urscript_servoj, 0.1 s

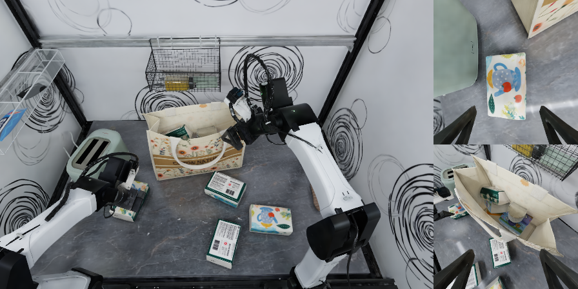R joints 15 96 107 -59 -25 -23, 391 -117 332, 47 57 -67, 76 -65 -2, 92. L joints -19 74 49 -42 -12 2, 286 248 113, 44 8 -90, -26 -94 -21, 94. Camera -127 -51 879, 64 -1 -77, -1 -100 1
servoj([0.2701, 1.6695, 1.8687, -1.0342, -0.4356, -0.4043]) # right
rq_move(6) # right
servoj([-0.3256, 1.2898, 0.8497, -0.7276, -0.2158, 0.0350]) # left
rq_move(1) # left

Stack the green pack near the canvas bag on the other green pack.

servoj([0.1997, 1.5710, 1.6466, -0.9470, -0.5476, -0.5011]) # right
rq_move(4) # right
rq_move(0) # left
